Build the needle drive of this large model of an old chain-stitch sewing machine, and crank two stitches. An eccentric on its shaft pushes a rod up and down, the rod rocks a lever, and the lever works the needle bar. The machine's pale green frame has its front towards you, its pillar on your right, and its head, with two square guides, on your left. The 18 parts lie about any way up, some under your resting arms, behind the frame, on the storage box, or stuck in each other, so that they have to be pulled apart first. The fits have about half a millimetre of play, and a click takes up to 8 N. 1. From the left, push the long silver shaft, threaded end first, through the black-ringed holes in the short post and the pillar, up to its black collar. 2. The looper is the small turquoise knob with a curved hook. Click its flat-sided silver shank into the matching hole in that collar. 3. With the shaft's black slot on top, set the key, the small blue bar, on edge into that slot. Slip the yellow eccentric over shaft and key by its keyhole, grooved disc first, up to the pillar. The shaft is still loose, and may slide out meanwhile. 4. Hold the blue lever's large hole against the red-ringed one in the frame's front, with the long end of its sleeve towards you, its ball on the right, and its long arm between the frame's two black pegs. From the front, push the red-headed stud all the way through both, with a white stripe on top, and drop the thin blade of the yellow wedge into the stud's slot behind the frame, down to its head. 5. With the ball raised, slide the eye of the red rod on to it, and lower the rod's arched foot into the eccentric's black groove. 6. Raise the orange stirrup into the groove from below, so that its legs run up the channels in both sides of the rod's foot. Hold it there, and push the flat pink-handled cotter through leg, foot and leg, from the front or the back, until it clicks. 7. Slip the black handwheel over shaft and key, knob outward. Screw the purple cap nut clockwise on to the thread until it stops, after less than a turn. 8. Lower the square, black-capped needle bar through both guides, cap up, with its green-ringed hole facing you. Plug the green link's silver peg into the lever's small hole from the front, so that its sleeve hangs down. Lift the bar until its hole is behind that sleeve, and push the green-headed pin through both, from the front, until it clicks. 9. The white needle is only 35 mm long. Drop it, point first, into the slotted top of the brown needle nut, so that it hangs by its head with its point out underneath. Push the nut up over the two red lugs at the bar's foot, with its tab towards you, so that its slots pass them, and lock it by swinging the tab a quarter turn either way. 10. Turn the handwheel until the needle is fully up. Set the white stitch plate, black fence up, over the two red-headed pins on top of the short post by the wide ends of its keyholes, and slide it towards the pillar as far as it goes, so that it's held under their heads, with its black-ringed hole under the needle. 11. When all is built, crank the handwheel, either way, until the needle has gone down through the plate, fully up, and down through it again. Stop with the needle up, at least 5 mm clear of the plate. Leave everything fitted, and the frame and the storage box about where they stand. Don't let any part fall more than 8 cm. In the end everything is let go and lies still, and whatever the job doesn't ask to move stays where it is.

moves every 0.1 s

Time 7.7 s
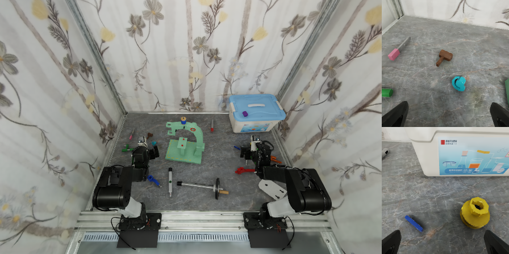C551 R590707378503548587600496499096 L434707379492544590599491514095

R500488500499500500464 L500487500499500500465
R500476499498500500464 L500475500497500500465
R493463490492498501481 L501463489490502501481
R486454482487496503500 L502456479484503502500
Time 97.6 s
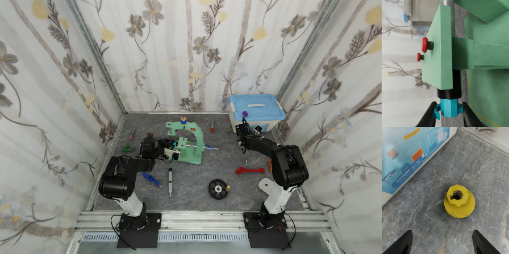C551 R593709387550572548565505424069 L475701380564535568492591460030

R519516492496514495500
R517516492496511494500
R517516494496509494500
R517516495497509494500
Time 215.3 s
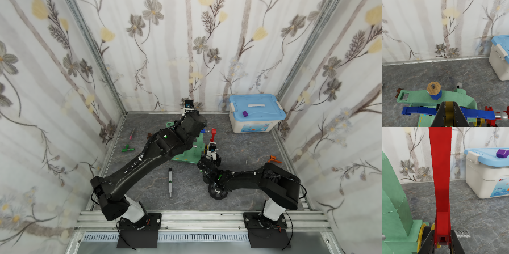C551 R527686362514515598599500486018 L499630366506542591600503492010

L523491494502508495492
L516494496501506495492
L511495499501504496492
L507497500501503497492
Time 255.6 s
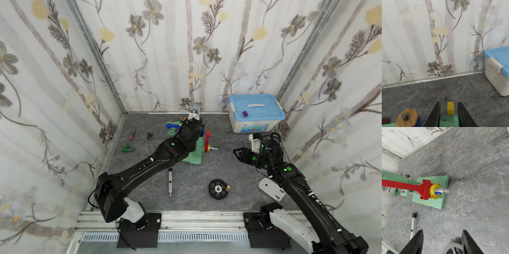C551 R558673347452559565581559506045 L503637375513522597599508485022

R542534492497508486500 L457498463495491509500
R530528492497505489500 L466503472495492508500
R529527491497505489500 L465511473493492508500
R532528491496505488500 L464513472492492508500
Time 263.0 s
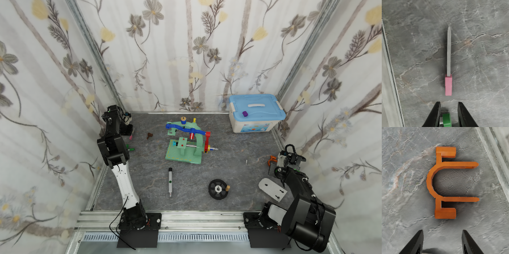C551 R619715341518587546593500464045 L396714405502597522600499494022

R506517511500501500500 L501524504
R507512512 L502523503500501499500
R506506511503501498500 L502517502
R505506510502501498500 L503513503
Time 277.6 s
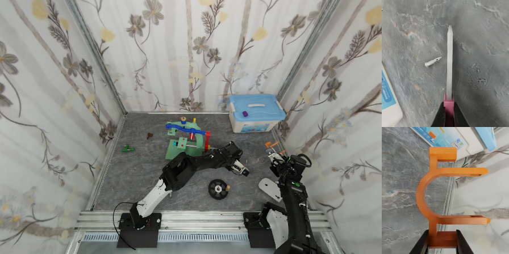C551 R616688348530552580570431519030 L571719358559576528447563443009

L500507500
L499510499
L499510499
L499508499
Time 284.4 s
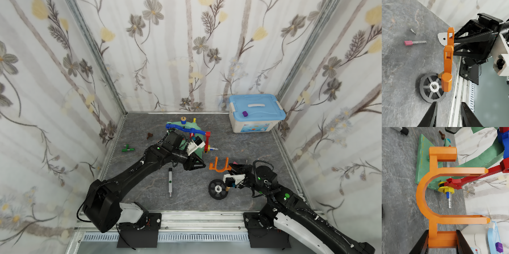C551 R546679330439540569511419558030 L516670330588547489520444420028

R488498499503494500490 L500499497
R487497498503494501490 L500499497
R488497499503494501490 L500499497
R490497499503495501490 L500498497
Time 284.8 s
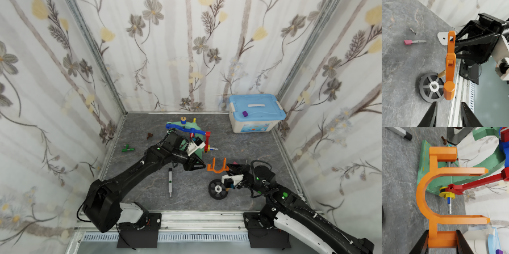C551 R544679330437540566509418557030 L516671330588547489520443420028

R493498500503496501490 L499497498
R495498500502497501490 L499496498
R496499500502498501490 L499496499
R497500500 L500498499
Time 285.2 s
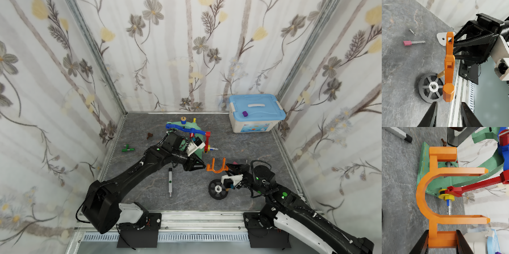C551 R543678330436539566509418557030 L516670329588546489519444420028

R497500501
R498501500
R498503500
R499505500
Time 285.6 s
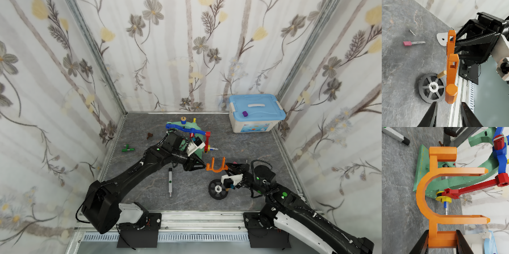C551 R542677330434536566509417555030 L516670329588546489519444419028

R500506500
R500506499
R501503499
hold
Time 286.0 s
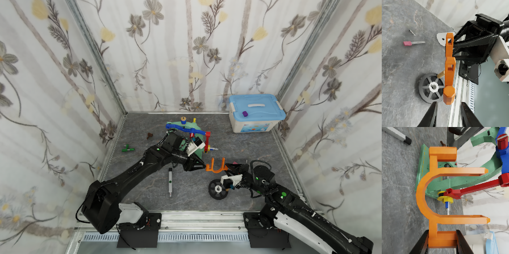C551 R542678330434537566508417555030 L516670329588546489519444419028

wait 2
L504501500
L509503500501501500500
L508503501
L508506503
L508508505
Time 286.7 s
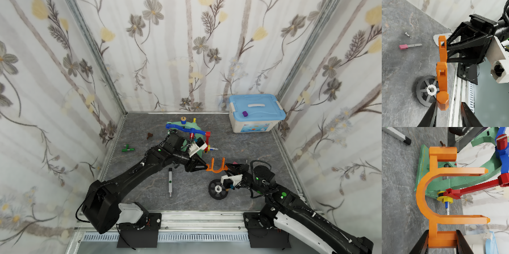C551 R542678330434537566508417555030 L518669328589544488515446417028

L509510505
L509512505498498502500
L510511505499498502500
L511511504
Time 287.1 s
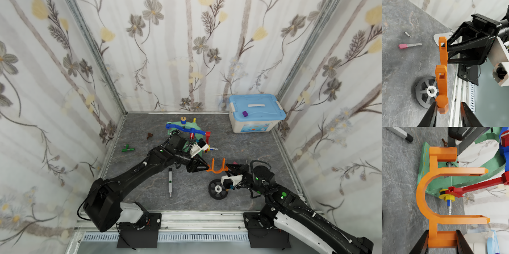C551 R543679330436539566507418556030 L520671328588545488517446418028

R498497501 L510508504
R497495500 L509506503
R496494500501498502490 L508504502
R496494500501498502490 L507504502
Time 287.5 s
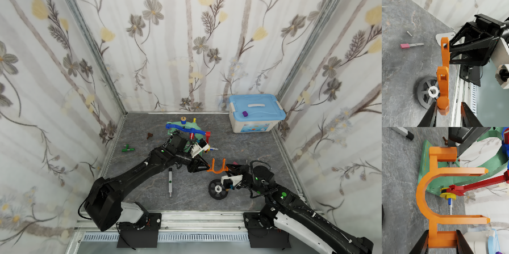C551 R543680330436540566507418557030 L521672328588546489518446418028

R496494500501498502490 L507504501
R496494500501498502490 L507504501
R496494500501498502490 L506503500
R501498501 L500502503
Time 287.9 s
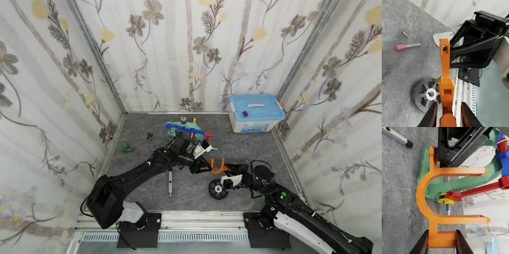C551 R541678329432537564508417556030 L523673327588546487516446417029

R504502502 L497500504
R504502502500503498490 L497500503
R504502502500503498490 L497500503
R504502502500502498490 L497500503
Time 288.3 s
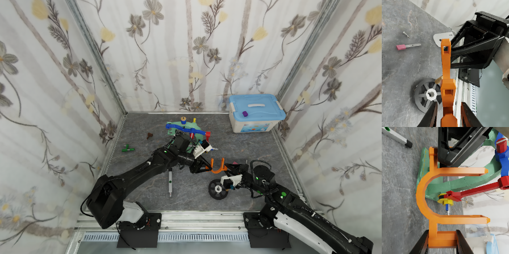C551 R541678329433537564508417556030 L523673328588545487516446418029

R503502501 L497500502
R502502500
R502501500
hold
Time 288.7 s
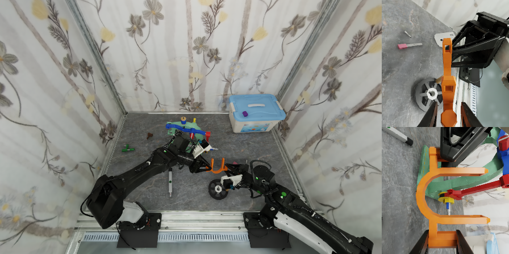C551 R542678330434538565507417556030 L523673328588546488517445418029

hold
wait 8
L501498501
L501497501
L501497501
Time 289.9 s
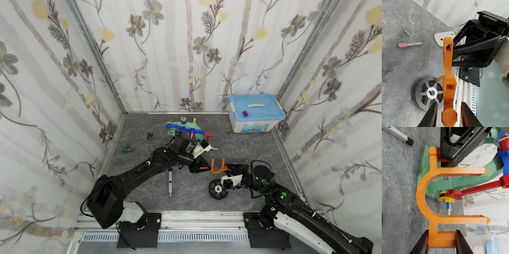C551 R542678329434538565507417556030 L523673328588546487517445418029

L501497501
hold
hold
hold
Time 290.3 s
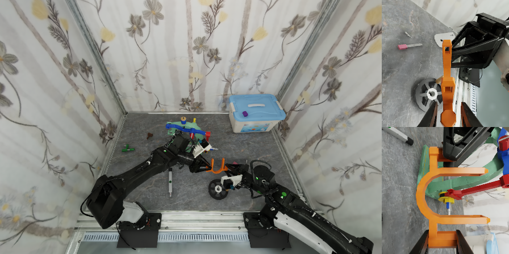C551 R542678329434538565507417556030 L523673328588546488517445418029

L500501500500500500477
L500500500500500500477
L500501500500500500490
L501500499500500500492
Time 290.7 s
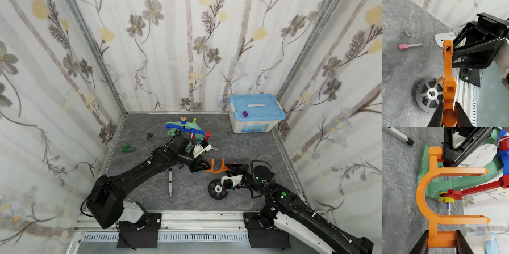C551 R542678329434538565507417556030 L523673328588546488517446418014

L501500499500500500492
L501500499500500500492
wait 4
R500500500500501500514
R500500500500501500511
R500500500500501500508
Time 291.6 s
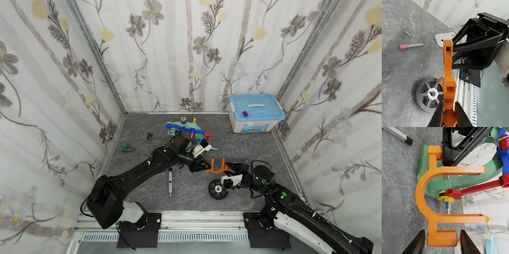C551 R542678330434538565507417555041 L523673329588546488518446418014

hold
hold
hold
hold
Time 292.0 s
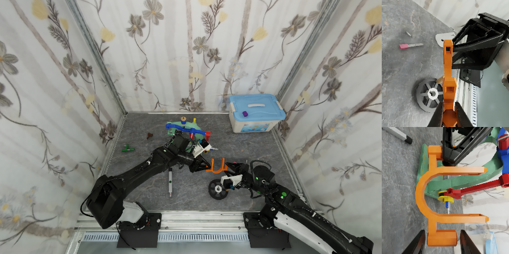C551 R542678330434538565507417555041 L523673329588546488518446418014

hold
hold
hold
R501500499
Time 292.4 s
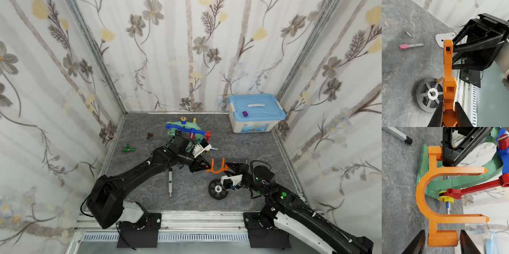C551 R542678330434538565508417555041 L523673329588546489518446418014

R503499497
R505498495
R507499493
R514497487496501498491 L500505502499496501490
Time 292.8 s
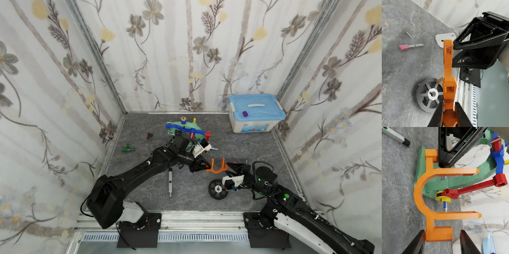C551 R543676328434535566509416554039 L523673329588546489518446418014

R520495481494502497491 L500510504498493503490
R524497490488508495495 L501521507497486506490
R526503501482512492500 L503529510496481509490
R524513516477516490500 L504533513496476511490
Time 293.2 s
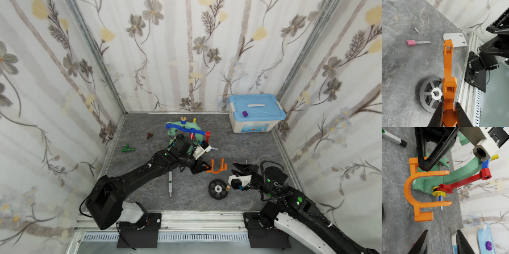C551 R549668327439539569514420558032 L524678330586551497530445422014

R522519526475517489500 L504533518497474511490
R520524526474516490500 L504532522498472511490
R520524524475515492500 L504534523498471512490
R522525518476514495500 L505537524499471513490
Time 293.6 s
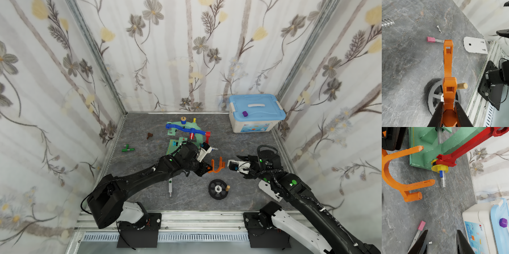C551 R556672338458560568520433571032 L526685333579559515552448433014

R524527513476514496500 L505540524500470514490
R522532509476514496500 L504539524501471514490
R519535507475514496500 L504534524503472514490
R515537507475514496500 L505527524505475512490
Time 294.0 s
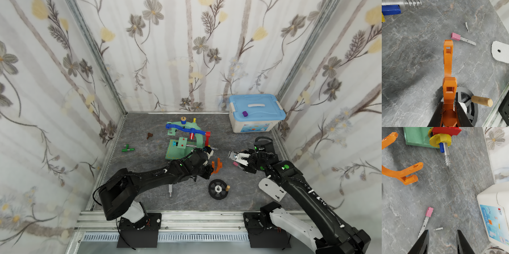C551 R562680344471576559530449580032 L529697336564570531573456447014

R514538509476515496500 L508519525507477511490
R513538509476516496500 L508513523508479509490
R512537509476517496500 L507512521508481509490
R511537510476517496500 L505513518509483509490
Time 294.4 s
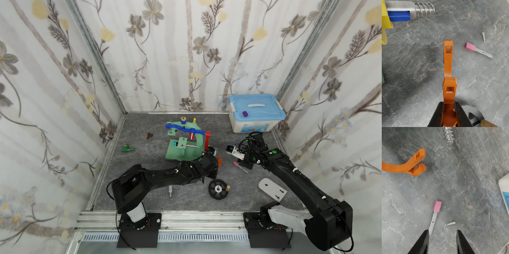C551 R564690350482588544541466584032 L534701341553572545583465457014

R510537510476517496500 L504514517509485509490
R510538508475517496500 L503514516509486509490
R510538506474517496500 L503513515508487509490
R510538505474516496500 L502510515509489508490
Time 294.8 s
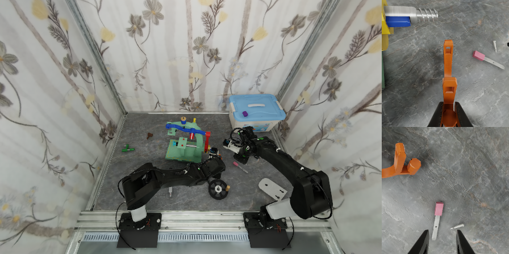C551 R565700357491596527554482582032 L537704344544571555589473464014

R510538503473516495500 L501510513509490508490
R509536497477513496500 L500512513509490508490
R508535491480510497500 L501511513509491507490
R508525485485507498500 L502510513509491506490
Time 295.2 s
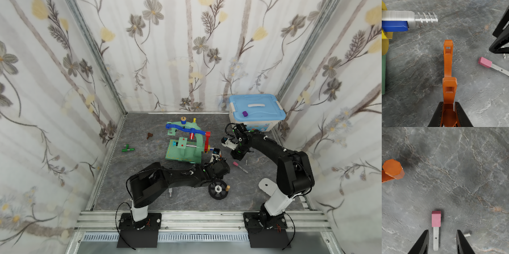C551 R566710361496599512564493577032 L538706346537569562592480468014

R507515485489504499500 L502509513510492506490
R506508486492502499500 L503508513510492506490
R506506486492501499500 L502508513510492506490
R505507486492501499500 L501507513510493505490
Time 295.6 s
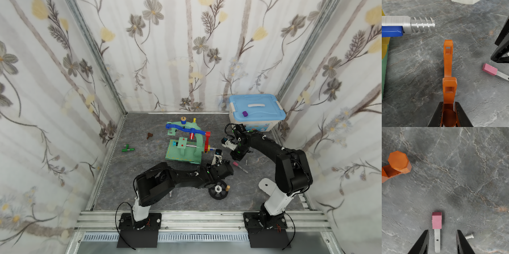C551 R566711361496599510565494575032 L541708348532565568594485471014

R505507486492501499500 L500506512509493505490
R505506488493500499500 L500506512509494505490
R503506491494500500500 L500506512509494504490
R501504494496500500500 L500507511509495504490
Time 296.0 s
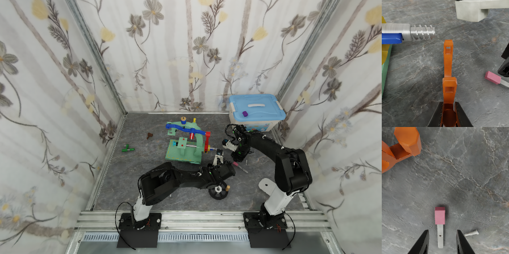C551 R567712358497600505566498575032 L542709351529561574596487474014

R500502496 L499507512509495505490
L499507511509495506490
L499506512509495506490
L498505512510495505490
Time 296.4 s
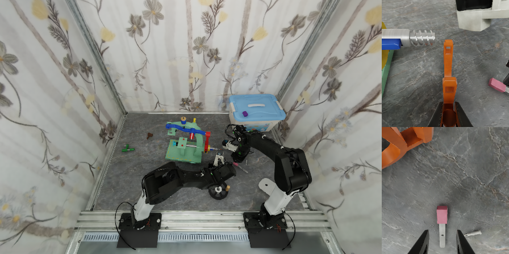C551 R567712358497600504566499575032 L542709353526557578596489476014

L497505512510496505490
L497505512510496506490
L495507511509495506490
L493509511509495506490
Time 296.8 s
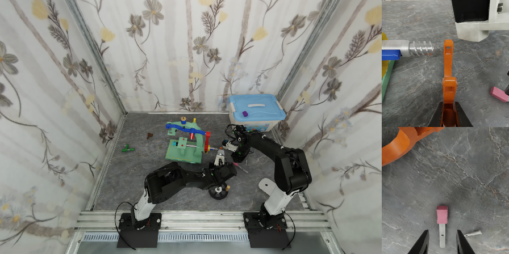C551 R567712358497600504566499575032 L543709356525551582597491477014

L493509511509495506490
L492508511508495506490
L490510510508495506490
L489511509507496506490
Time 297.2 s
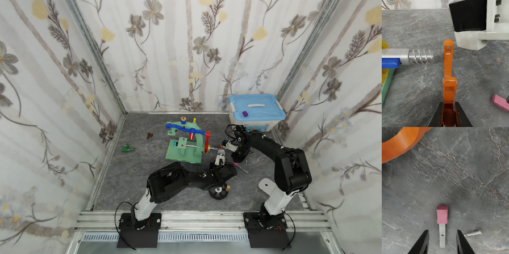C551 R567712358497600504566499575032 L544708358524546586597492478014

L488513507507496506490
L486515506506496507490
L485516507506495507490
L484516506506495507490
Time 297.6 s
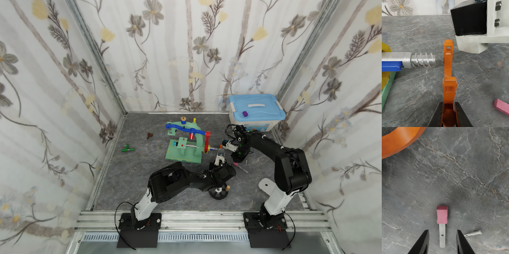C551 R567712358497600504566499575032 L543708359523541588597492478014

L483515506506495507490
L483515506506495507490
L483515506506495507490
L483515505506495506490
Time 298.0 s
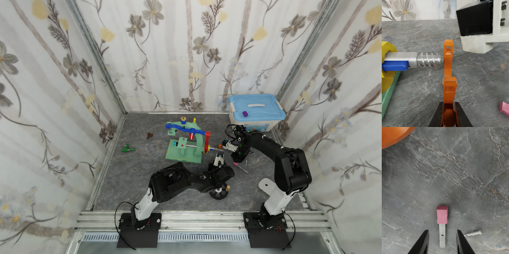C551 R567712358497600504566499575032 L542709360522537590597494479014

L482515505506495506490
L482515505506495506490
L483514505505494506490
L483514505505494506490
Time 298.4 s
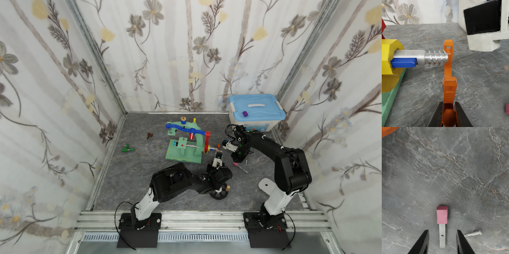C551 R567713358497600504566499575032 L540709360521532592598494480014

L482514505505494506490
L480516504505495506490
L479517504504495507490
L479516505503495506490
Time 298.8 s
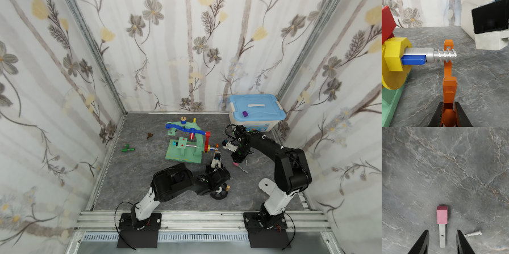C551 R567713358497600504566499575032 L538710360520529594598495481014

L480515505502496506490
L479516505501496506490
L479516504500496506490
L479516504500496506490
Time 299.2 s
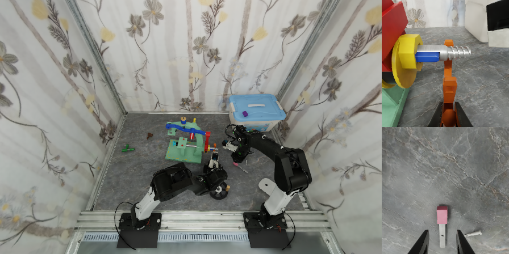C551 R567713358497600504566499575032 L535711361519528594598496482014

L479515504500497505490
L483513503500497505490
L484512503500498505490
L485511503500498504490
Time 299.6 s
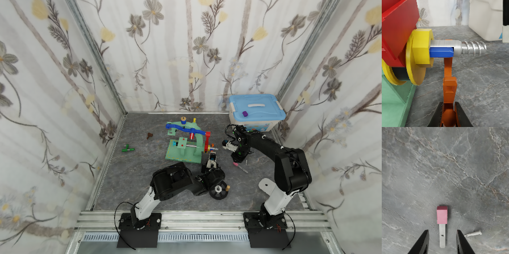C551 R567713358497600504566499575032 L532713362517528595598497483014

L485511502500498504490
L484511503500498504490
L485511503500499504490
L486511502500499504490
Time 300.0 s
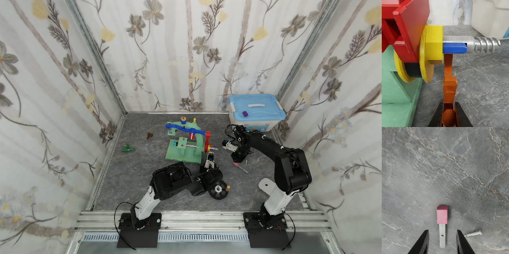C551 R567713358497600504566499575032 L529714362517527595599497483014

L488509502500499504490
L491508501499499504490
L492508501499499504490
L492508501499499504490
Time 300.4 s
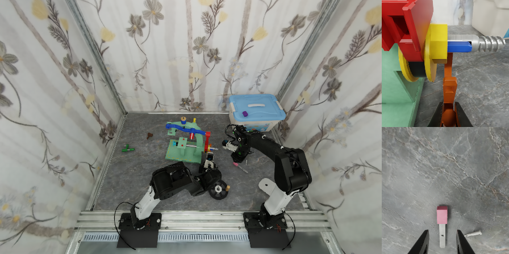C551 R567713358497600504566499575032 L528714362517527595599497483014

L492508501499498504490
L493508501499498504490
L495506500500499503490
L495506500500499503490
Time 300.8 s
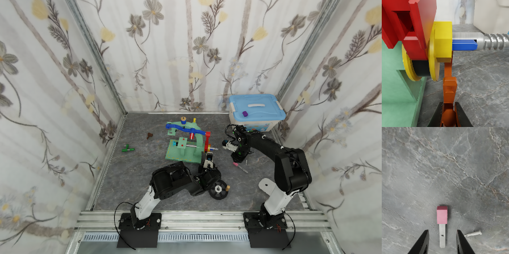C551 R567713358497600504566499575032 L527715363516528595599499483014

L496506500500499503490
L497504500
L498503500
L499502500
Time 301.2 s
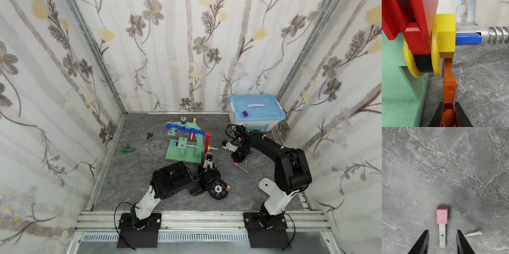C551 R567712358497600504566499575032 L527716363515528595599500484014

hold
hold
hold
hold
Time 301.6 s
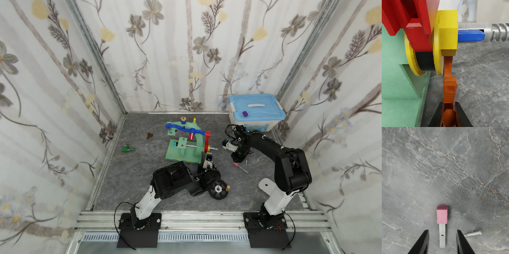C551 R567712358497600504566499575032 L526716363515528595599501485014

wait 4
R500508500
R500515499
R500520499
R499520501
